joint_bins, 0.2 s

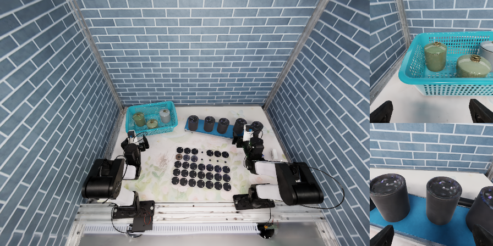R joints -1 73 11 49 3 -3, 349 -319 133, 97 -7 -25, -6 -100 6, 90. L joints -3 86 12 61 -13 -1, 363 323 122, 96 17 -21, 17 -99 -3, 90. Camera -154 53 883, 63 -3 -78, -6 -100 -1

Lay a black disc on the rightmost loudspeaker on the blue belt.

133 115 132 98 113 124 255 128 128 128 128 128 128 255
